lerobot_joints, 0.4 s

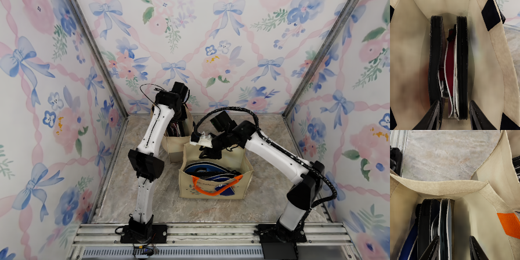R joints 43 103 103 -58 -24 -37, 278 48 250, 6 63 -78, 100 -6 2, 36. L joints -20 127 149 -86 -13 -31, 471 174 264, 46 7 -89, 22 -97 4, 39. Camera -112 80 900, 63 0 -78, 0 -100 0
{"right_j1.pos": 43.1, "right_j2.pos": 103.0, "right_j3.pos": 103.3, "right_j4.pos": -58.4, "right_j5.pos": -24.2, "right_j6.pos": -37.1, "right_grip.pos": 39, "left_j1.pos": -20.1, "left_j2.pos": 127.0, "left_j3.pos": 148.6, "left_j4.pos": -86.1, "left_j5.pos": -13.0, "left_j6.pos": -30.8, "left_grip.pos": 41}

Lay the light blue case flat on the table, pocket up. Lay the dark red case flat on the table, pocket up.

{"right_j1.pos": 43.7, "right_j2.pos": 104.2, "right_j3.pos": 104.3, "right_j4.pos": -59.6, "right_j5.pos": -26.3, "right_j6.pos": -37.8, "right_grip.pos": 38, "left_j1.pos": -20.7, "left_j2.pos": 129.5, "left_j3.pos": 152.4, "left_j4.pos": -90.2, "left_j5.pos": -12.6, "left_j6.pos": -31.8, "left_grip.pos": 42}
